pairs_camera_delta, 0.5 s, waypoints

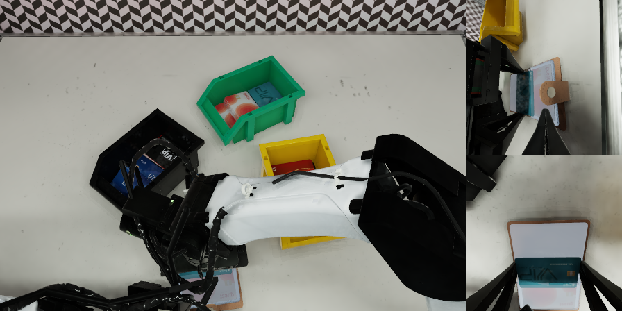R -49 161 739, -3 32 95, 99 -11 7, 85. L -74 223 694, 50 -10 86, 6 99 8, 0. Camera 715, 0 -58 -81

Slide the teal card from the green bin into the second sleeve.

R: position x=+1 y=+2 z=+0 rotation rx=-0.5 ry=+0.1 rz=-0.2 grip=+10 | L: position x=-3 y=+3 z=+3 rotation rx=+0.3 ry=-1.1 rz=+0.7
